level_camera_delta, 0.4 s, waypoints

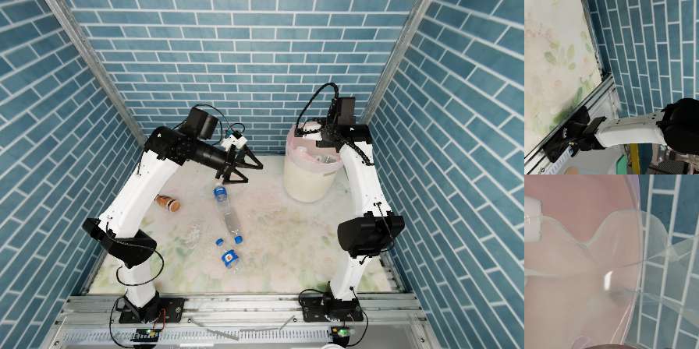R 229 450 588, -1 58 82, -1 -82 58, 57. L -28 421 354, 87 48 -6, 47 -87 -18, 94. Camera 797, 1 77 64, 100 -1 0

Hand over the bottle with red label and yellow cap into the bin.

R500500500500500500538 L500500501501500501501
